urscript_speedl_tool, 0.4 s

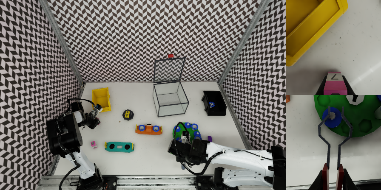R 206 804 244, 4 95 32, 100 -2 -7, 27. L -315 862 478, 27 86 42, 83 1 -56, 23. Camera 886, -1 77 63, 100 1 0

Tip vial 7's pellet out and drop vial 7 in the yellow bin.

speedl(in_tool([0.000, 0.000, 0.000, 0.00, 0.00, 0.00]), a=5) # right
rq_move(182) # right
speedl(in_tool([0.000, 0.000, 0.000, 0.00, 0.00, 0.00]), a=5) # left
rq_move(210) # left
